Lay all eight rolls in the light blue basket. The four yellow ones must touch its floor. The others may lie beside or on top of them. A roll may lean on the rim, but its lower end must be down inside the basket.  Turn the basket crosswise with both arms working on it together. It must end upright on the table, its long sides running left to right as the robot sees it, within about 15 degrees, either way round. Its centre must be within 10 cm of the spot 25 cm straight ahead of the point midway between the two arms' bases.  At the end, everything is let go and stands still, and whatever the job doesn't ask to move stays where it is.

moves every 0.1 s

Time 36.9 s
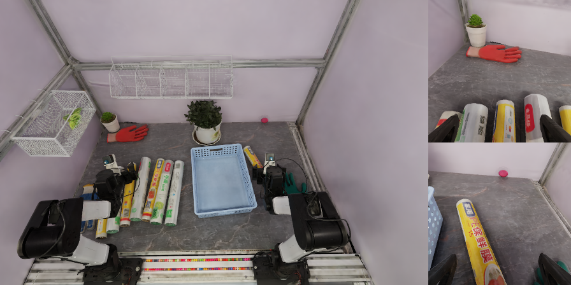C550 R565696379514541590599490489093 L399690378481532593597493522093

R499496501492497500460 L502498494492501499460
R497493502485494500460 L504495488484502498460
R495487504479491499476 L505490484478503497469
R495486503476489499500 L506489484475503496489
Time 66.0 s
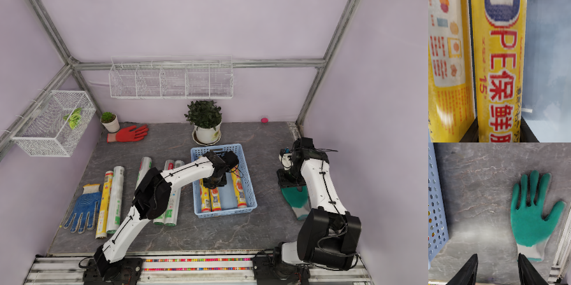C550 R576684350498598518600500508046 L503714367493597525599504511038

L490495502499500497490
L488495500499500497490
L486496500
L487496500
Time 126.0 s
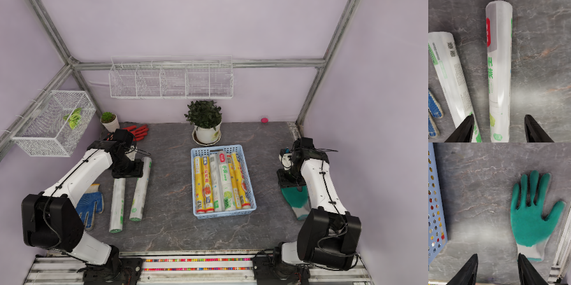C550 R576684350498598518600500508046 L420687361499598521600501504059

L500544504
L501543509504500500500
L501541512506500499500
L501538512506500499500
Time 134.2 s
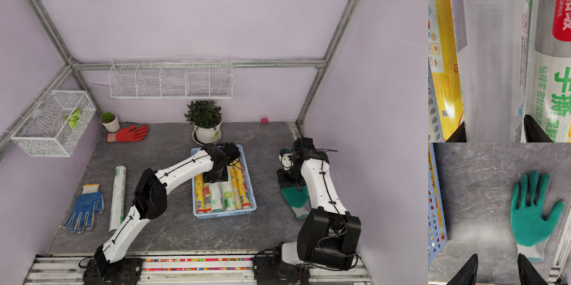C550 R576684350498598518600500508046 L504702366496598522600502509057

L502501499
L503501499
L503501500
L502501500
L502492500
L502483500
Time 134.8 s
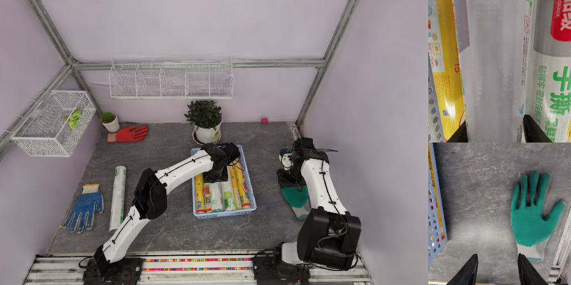C550 R576684350498598518600500508046 L505701366497597522600501509056

L502471501501500494500
L499467499501500489500
L482468493499500493500
L469460493500499495500
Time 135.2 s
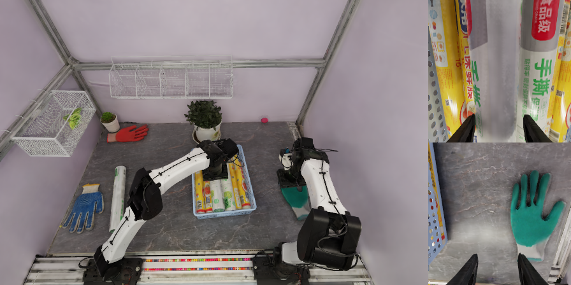C550 R576684350498598518600500508046 L504694365504597522599494509056

L459464496501499497500
L453476495
L451489493500499501500
L453495494
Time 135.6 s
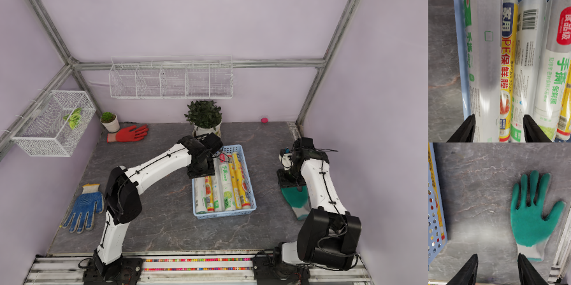C550 R576684350498598518600500508046 L492687364505597522599492511056

L455495494501500501500
L455493495501500501500
L455491495
L455491495502500500500
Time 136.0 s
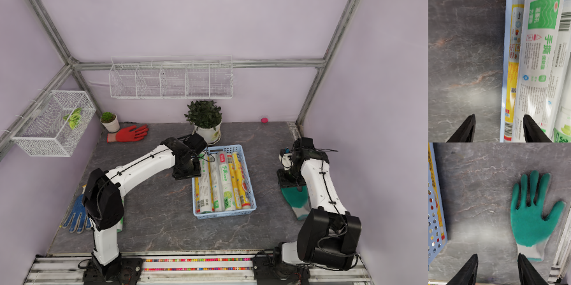C550 R576684350498598518600500508046 L476687362503597522599494513056

L454492493501500501500
L455493492
L455494492501500501500
L454496491
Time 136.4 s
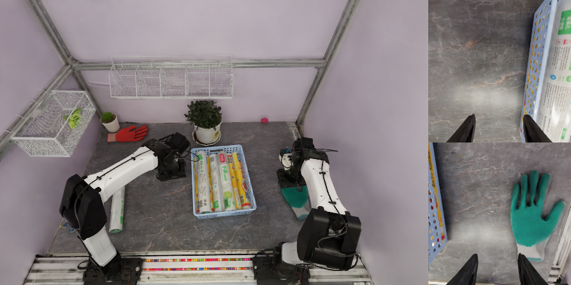C550 R576684350498598518600500508046 L462686361502597523599494515056

L453496491500500502500
L454496491
L455496490
L455497489499501502500
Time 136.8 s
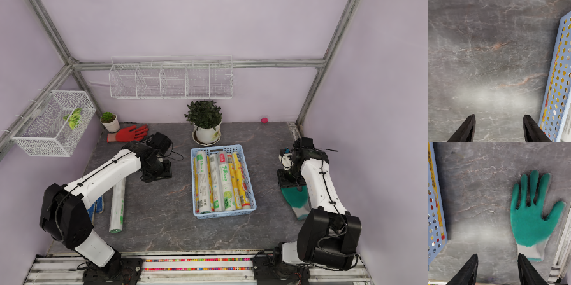C550 R576684350498598518600500508046 L448684359501597524598495518056

L455497488
L455498488499501502500
L454499487499502502500
L455499487499502502500
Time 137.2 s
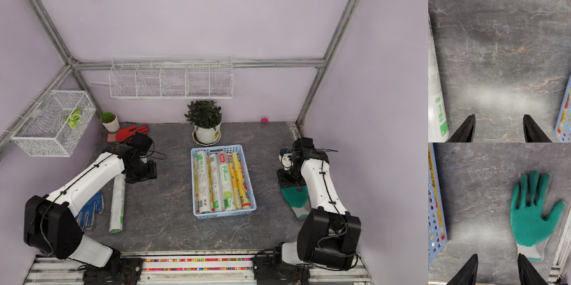C550 R576684350498598518600500508046 L433683358499597524598496520056

L456499487499502502500
L457499487499503502500
L458499486498503502500
L458500485498503502500
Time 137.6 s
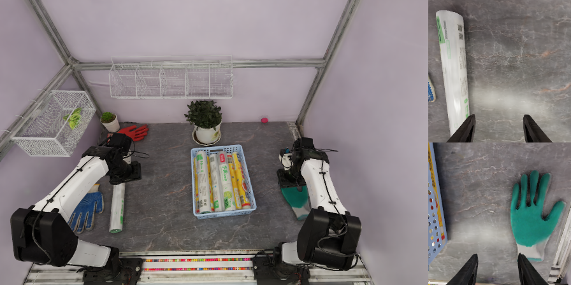C550 R576684350498598518600500508046 L418682357497597525598497522056

L459500485498503502500
L463501484497503502500
L473501486497504501500
L480502486497504501500
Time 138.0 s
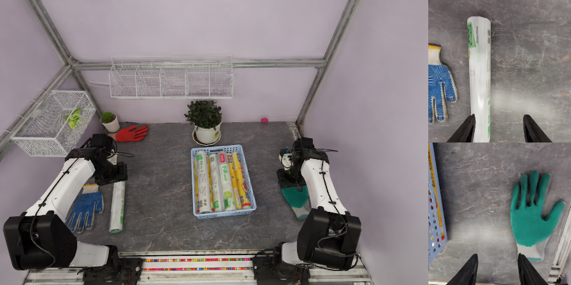C550 R576684350498598518600500508046 L406682355495597525597499523056

L483502486497504500500
L484501486497503500500
L486501487497502500500
L490501488498502500500
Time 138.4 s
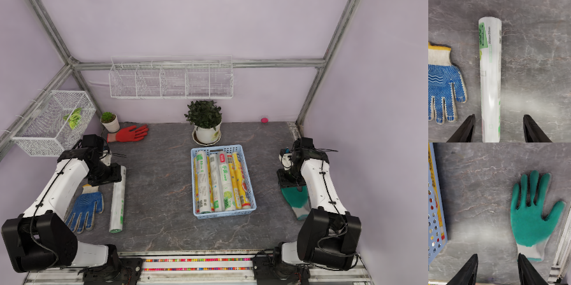C550 R576684350498598518600500508046 L401682354494597525598500522056

L493501489
L493501489
L493501489
L492502489
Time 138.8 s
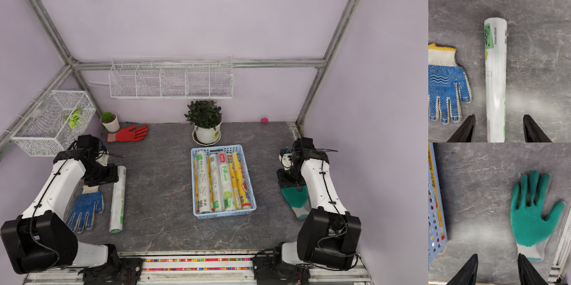C550 R576684350498598518600500508046 L398681354494597525598501521056

L494502489
L497502490
L501502491
L502502491
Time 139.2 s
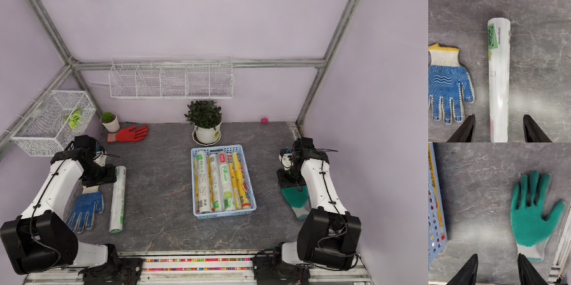C550 R576684350498598518600500508046 L396681353494597525598501521056

L502502491
L502502491
L501501492
L500501494
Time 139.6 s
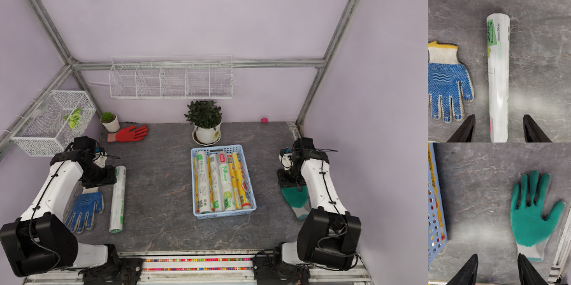C550 R576684350498598518600500508046 L397681352495597524598500520056

L500501497
L501501498
hold
hold
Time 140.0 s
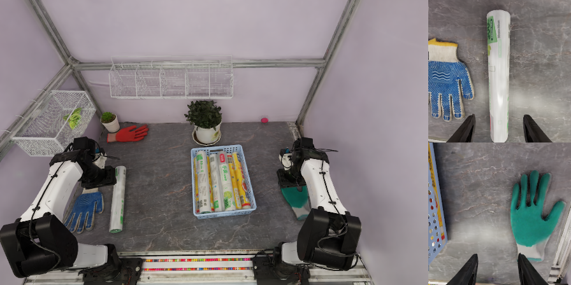C550 R576684350498598518600500508046 L397682351495597523598500520056

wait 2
L500514501
L500529500
L499541501
L498542507
